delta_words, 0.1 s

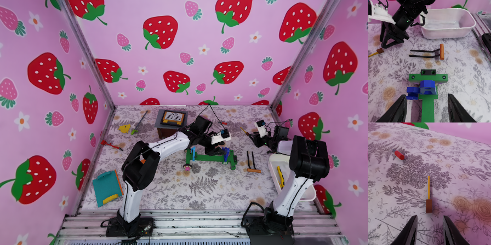R 409 844 595, -37 54 75, 90 0 44, 36. L 185 734 437, 83 56 -5, -6 1 -100, 53. Camera 885, -1 77 64, 100 1 0

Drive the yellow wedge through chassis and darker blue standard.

R left 5 down 1 away 10 tipaway 1 close 1 L right 2 down 11 near 1 tipaway 0 close 1
